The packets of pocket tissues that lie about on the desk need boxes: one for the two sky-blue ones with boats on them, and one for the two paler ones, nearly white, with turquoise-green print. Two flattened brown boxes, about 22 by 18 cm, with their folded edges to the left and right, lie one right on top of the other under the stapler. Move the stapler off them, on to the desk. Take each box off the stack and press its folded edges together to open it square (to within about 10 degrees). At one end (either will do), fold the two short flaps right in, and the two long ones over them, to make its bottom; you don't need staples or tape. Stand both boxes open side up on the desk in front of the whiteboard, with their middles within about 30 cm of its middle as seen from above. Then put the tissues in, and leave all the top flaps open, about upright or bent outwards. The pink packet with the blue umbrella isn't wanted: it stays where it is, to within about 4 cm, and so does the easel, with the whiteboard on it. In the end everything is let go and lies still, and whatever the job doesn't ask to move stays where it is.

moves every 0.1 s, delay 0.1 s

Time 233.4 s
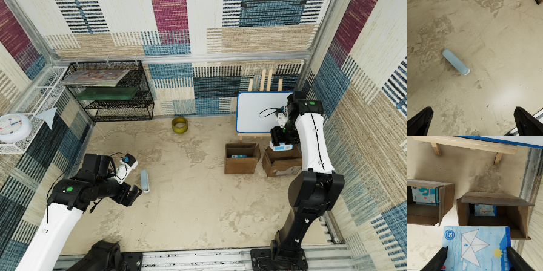C552 R576676373498598519600500510063 L429676330524585546586504448091

R514501496497501497490
R510499497498500497490
R509499498498500497490
R509501498498501497490
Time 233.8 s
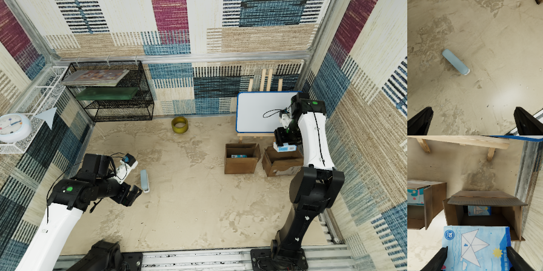C552 R580678374500599516600499508063 L429676330524585546586504448091

R509502498498501498490
R509501498
R509501499499501498490
R507501499
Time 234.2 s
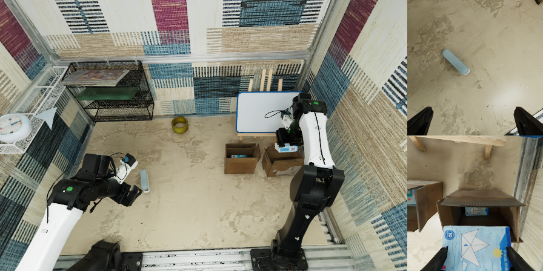C552 R582680374500599515600499507063 L429676330524585546586504448091

R504501498
R503499497
R502498497
R502498496
